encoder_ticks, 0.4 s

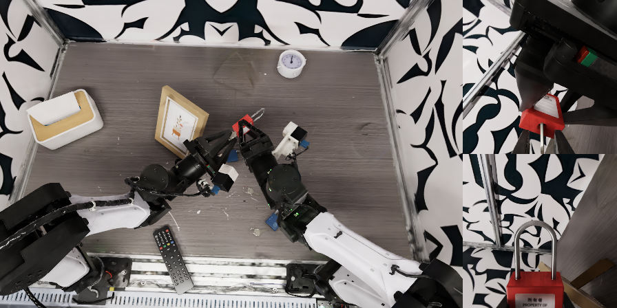R joints 41 75 28 42 16 82, 331 -79 214, 90 42 -9, -1 -19 -98, 38. L joints -47 102 34 79 0 57, 308 -41 208, 65 -75 15, -33 -45 -83, 23. Camera 66 -47 777, 34 0 -94, 3 -100 1
2510,2905,2362,2523,2232,2979,38,1510,3212,2436,2946,2050,2693,23

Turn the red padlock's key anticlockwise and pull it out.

2510,2905,2362,2523,2232,2979,0,1510,3212,2442,2936,2048,2698,22
